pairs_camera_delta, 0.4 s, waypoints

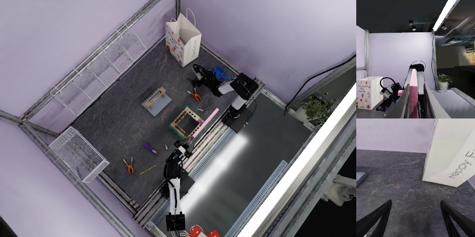R 101 -299 1563, -68 -48 56, 66 -73 17, 91. L 78 95 1130, 63 -72 -29, 72 68 -14, 24. Camera 1498, 0 -27 -96

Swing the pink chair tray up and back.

L: position x=+14 y=+10 z=+16 rotation rx=+1.6 ry=-6.5 rz=-1.2 grip=-1
